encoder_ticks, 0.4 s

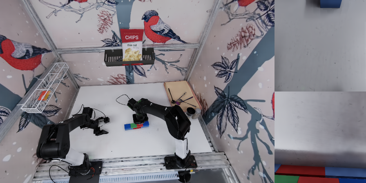R joints 43 111 83 -61 1 36, 264 -57 63, 1 2 -100, 11 -99 -2, 0. L joints 2 90 42 -36 40 83, 248 199 42, 8 -64 -76, -99 -11 -2, 71. Camera -125 -28 871, 66 -2 -75, -5 -100 -2
2540,3305,2989,1354,2061,2458,0,2066,3069,2525,1637,2504,2989,71

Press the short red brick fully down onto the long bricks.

2539,3338,2930,1442,2063,2457,0,2073,3069,2510,1626,2529,3006,72
